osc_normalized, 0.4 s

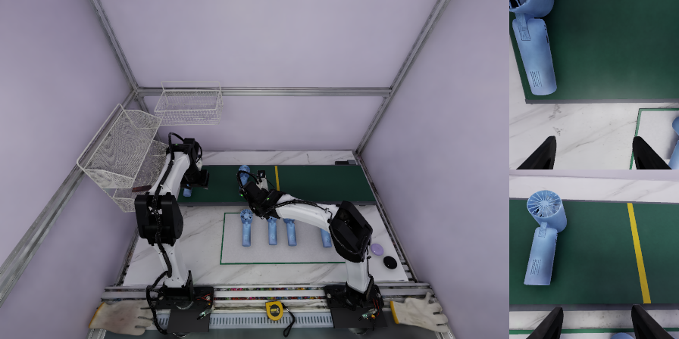R 374 21 120, 74 -3 -67, 1 -100 5, 63. L 394 293 146, 11 -2 -99, -1 -100 2, 64. Camera -118 64 894, 63 -1 -78, -1 -100 1

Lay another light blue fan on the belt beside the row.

[-0.158, -0.235, -0.036, -0.001, 0.047, 0.001, -0.39, -0.169, -0.214, -0.040, -0.007, 0.002, -0.005, -0.40]
